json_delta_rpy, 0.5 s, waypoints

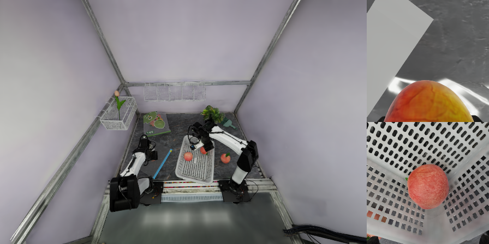R 255 -113 155, 9 -15 -98, 92 40 2, 90. L 209 309 42, 25 -5 -97, 13 -99 9, 66. Camera -115 66 884, 64 -2 -77, -2 -100 0

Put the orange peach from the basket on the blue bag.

{"right": {"rotation": {"roll": 0.0, "pitch": 0.1, "yaw": 0.0}}, "left": {"position": {"x": 4.0, "y": -1.4, "z": 0.7}, "rotation": {"roll": -0.5, "pitch": -1.7, "yaw": 0.0}, "grip": 0.58}}
